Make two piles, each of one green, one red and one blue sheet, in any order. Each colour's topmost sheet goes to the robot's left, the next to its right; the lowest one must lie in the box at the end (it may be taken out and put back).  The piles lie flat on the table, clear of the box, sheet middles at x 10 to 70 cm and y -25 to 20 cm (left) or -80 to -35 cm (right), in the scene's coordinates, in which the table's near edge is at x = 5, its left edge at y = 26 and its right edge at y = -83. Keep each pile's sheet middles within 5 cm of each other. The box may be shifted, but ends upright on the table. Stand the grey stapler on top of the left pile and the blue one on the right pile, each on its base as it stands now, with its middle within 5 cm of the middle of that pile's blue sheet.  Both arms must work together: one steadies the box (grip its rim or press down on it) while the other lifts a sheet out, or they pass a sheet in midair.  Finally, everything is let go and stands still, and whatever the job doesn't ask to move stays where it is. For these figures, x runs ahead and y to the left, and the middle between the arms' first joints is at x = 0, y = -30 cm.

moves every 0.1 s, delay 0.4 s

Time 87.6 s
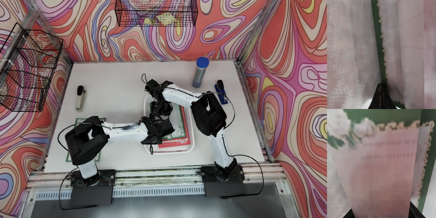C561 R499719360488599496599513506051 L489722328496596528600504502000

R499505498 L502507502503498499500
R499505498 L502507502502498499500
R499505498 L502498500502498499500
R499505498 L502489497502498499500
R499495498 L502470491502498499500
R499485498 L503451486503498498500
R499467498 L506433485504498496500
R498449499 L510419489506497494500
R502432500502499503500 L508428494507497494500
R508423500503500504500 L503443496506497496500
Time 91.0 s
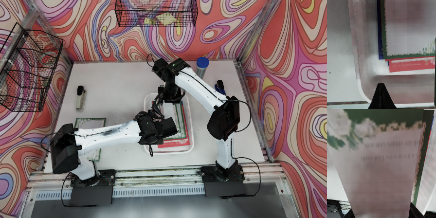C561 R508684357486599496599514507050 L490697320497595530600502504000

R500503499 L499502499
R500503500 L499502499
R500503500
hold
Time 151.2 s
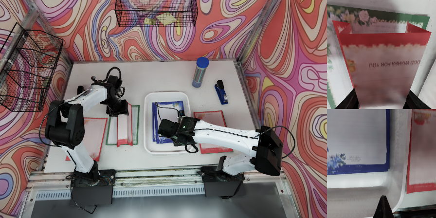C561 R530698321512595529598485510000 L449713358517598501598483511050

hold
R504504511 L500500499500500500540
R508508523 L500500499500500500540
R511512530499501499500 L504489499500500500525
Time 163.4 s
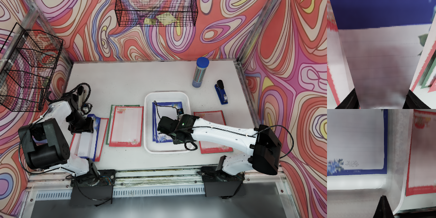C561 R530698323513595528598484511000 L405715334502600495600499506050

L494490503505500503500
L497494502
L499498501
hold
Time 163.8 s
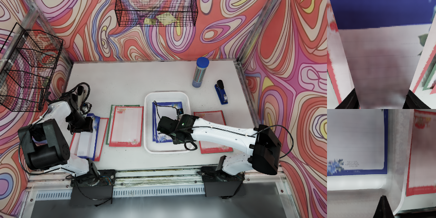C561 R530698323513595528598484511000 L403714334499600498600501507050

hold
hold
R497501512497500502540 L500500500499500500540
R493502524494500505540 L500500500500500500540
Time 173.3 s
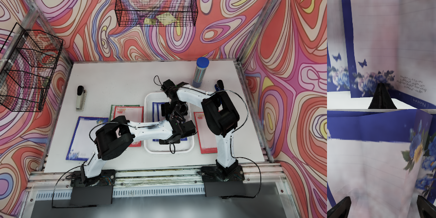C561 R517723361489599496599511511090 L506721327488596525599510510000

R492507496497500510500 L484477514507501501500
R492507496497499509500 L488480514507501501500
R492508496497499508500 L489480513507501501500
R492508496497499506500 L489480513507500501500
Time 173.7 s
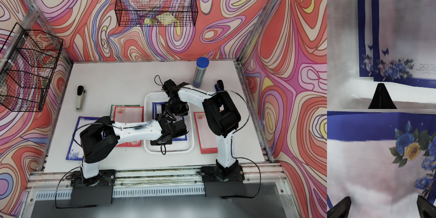C561 R517723361486599496598514511090 L497716325488596524599509510000

R493509497498499506500 L489480514507500501500
R493509497498499505500 L489482513507500501500
R493509497498499505500 L491486510506500502500
R493509497498499505500 L494493506504500502500
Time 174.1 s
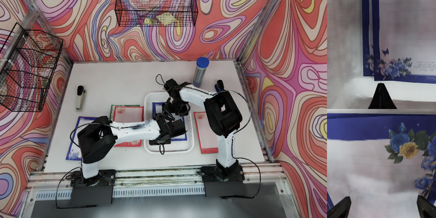C561 R517722361483598496598517510090 L497716325489597523599509510000

R493509497498499505500 L496499503502500502500
R493509497498499505500 L499501502
R493509497498499505500
R493509497498499505500
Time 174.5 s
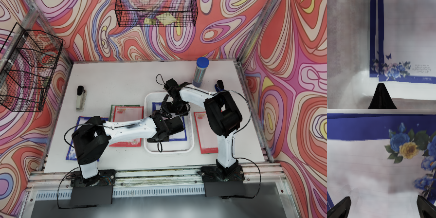C561 R517722361483598496598517510090 L494711328488595528599509510000

R493509497498499505500
R493509497498499505500
R493509497498499505500
R493509497498499505500
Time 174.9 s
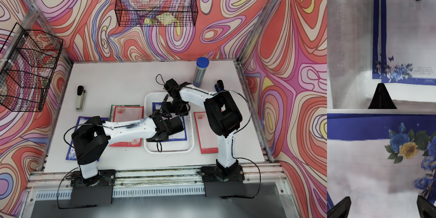C561 R517722361483598496598517510090 L494710328488595529599510510000

R493509497498499505500
R493509497498499505500
R493509497498499505500
R494509497498499505500 L502510500
R496509497498499505500 L504519501
R497509497498499505500 L504527501
R499509497498499505500 L505531501
R498509496498499505500 L505527501
R497509496498499505500 L505521501
R497509496498499504500 L505517501
R497509496497499504500 L504516501
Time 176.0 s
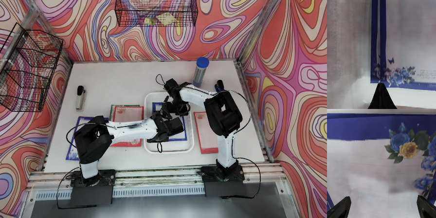C561 R517722361483598496598518510090 L494717328486595529599511510000

R497509496497499504500 L503515501
R497509496497499504500 L502513500
R497509496498499504500 L501510499
R497509496498499503500 L500510499
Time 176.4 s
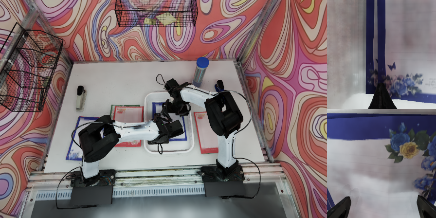C561 R517722361482598496598519510090 L495721328487595529599510510000

R497510496498499503500 L500510499
R497509496498499503500 L500510499
R498509497498499503500 L500510499
R498509497498499503500 L500510499
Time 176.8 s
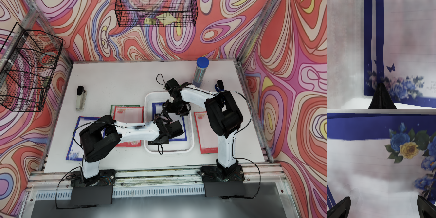C561 R517722361481598496598519510090 L495722329488595529599510510000

R498509497498499503500 L500510499
R497509497498499503500 L500510499
R497510496498499503500 L500510499
R497510496498499503500 L500509499
R498509497498499503500 L500510499
R498509497498499503500 L500509499
R498510497498499503500 L500509499
R498510497498499503500 L505509499
R498509497498499503500 L510509499
R497509497498499503500 L521509500
R497510496498499503500 L530508500
R497510496497499503500 L538507500
R498510496497499503500 L540507499499499497500
R498510496497499503500 L529507497498499497500
R498510496497499503500 L518508495498499497500
R498510496497499503500 L509508494497499498500
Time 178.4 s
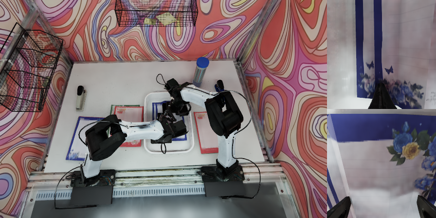C561 R517722361481598496598519510090 L500722330485594531599513509000

R498510495497499503500 L507508494497499498500
R498510495497499503500 L507508494497499498500
R498510495497499503500 L507508494497499498500
R498510495497499503500 L507507494497499498500
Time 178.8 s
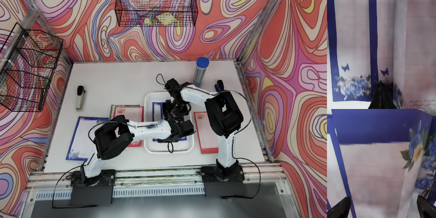C561 R517722361481598496597520511090 L505722331486594532599512509000

R498510495497500503500 L507507495
R498510495497500503500 L506507495
R498510495497500503500 L506507495
R498510495497500503500 L506507495
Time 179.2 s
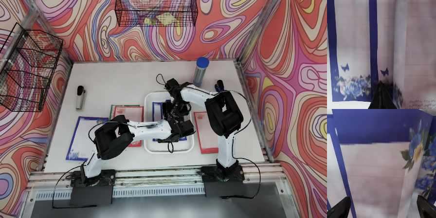C561 R517722361481598496597520511090 L506722331486594532599512510000

R498510495497499503500 L506507495
R498510495497499503500 L506507495
R498510495497500503500 L506507495
R498510495497500503500 L506507495
R498510495497500503500 L506507495
R498510495497500503460 L506507495
R498510495497500503460 L506507495
R497509495497499503472 L506507495
R500508496498499500491 L504507494
R500508496498499500492 L504507494
R500508496498499500492 L503507494
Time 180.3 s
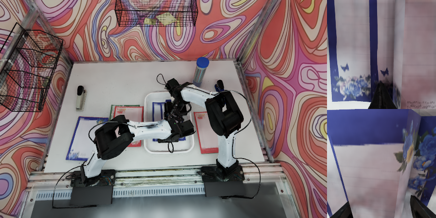C561 R517722362479598496597522510053 L506722332486594532599511510000

R500508496 L503507494
R500508496 L503507494
R500508496 L503507494
R500508496 L503507494
R500508496 L504498491
R500508496 L505489488
R500497496 L507470482
R500485496 L509451477
R501464496 L508436477
R500444497 L504427479
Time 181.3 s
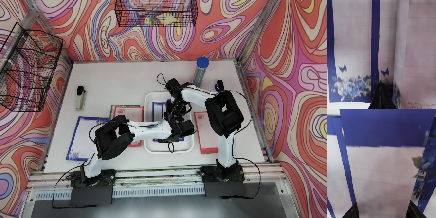C561 R517722362478598496597522510053 L507722331486594532599511511000

R509422496500500501494 L497433484
R518406494501501502495 L493441487
R537402487502502502495 L492456492
R554406481502503501505 L493467495
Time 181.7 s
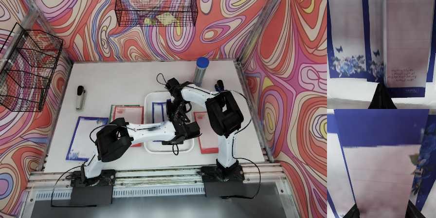C561 R517719361480598492597521510050 L512712325488595528599510509000

R573435471 L494473497
R583460465499502498500 L495474499502500498500
R587480462 L496474499503500497500
R586489461499499498500 L497474500503500497500
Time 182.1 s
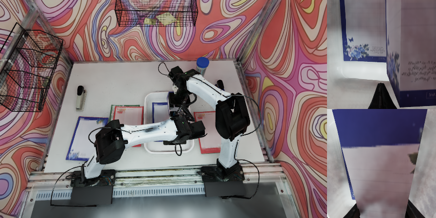C561 R524696361478597495597523509050 L512704322486595527599512510000

R577497467502498499500 L498476500503500497500
R570503470503496499500 L499481501503500498500
R546516479504495499500 L498492502
R526527489505494499500 L498500502
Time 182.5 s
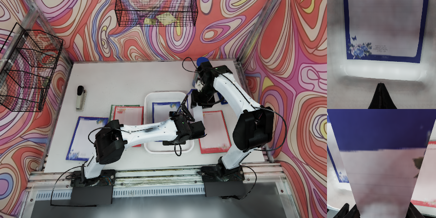C561 R552690354479597493598521501049 L511702321485595527599512510000

R509533497506493498500 L499503502
R505533504507495498500 L499504501
R504525509508498498500 L500504501
R505520511507499498500 L500504500
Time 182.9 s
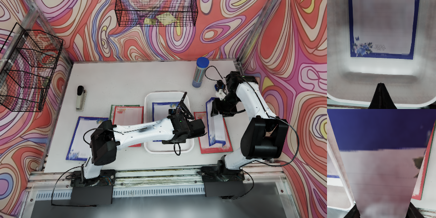C561 R571699345478597490597522499049 L511696321488595529599509510000

R504514511507500498500 L501504500
R504512509506500498500 L501504500
R504504507505500498500 L500504500
R504499506504500498500 L500504500
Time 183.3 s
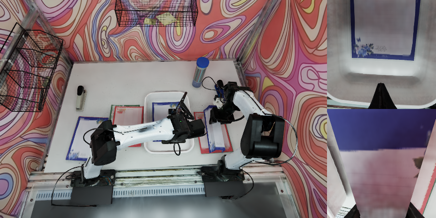C561 R571711344478597490597522503049 L511696321488595530599510510000

R504494506504500498500 L500504500
R503493503503500498500 L500504500
R503493501 L500504500
R504493501 L499504500
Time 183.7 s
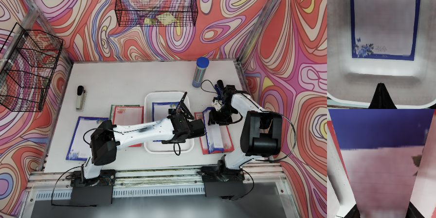C561 R571715345478597493597522504049 L511696321488595530599510510000

R503493501 L499503499
R502493500 L499502499
R501493501
R501494501
